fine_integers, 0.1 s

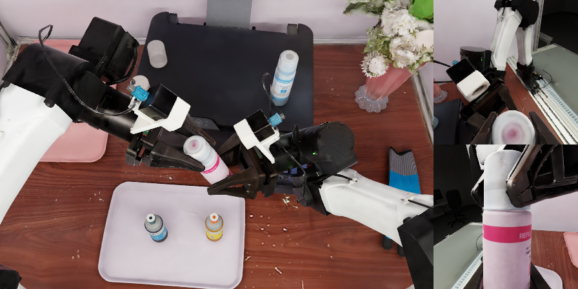R 221 7 283, -34 94 8, 92 35 -15, 36. L 227 20 360, -34 -90 -29, -92 38 -10, 34. Camera -4 1 830, 46 -1 -89, -1 -100 0
22117,742,28265,-9828,-11991,-8568,3609,22692,2041,35969,10335,-16688,8930,3412

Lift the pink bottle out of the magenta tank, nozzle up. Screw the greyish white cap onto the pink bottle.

22317,625,28281,-9970,-11887,-8680,3188,22906,2160,35603,10585,-16743,8814,2008
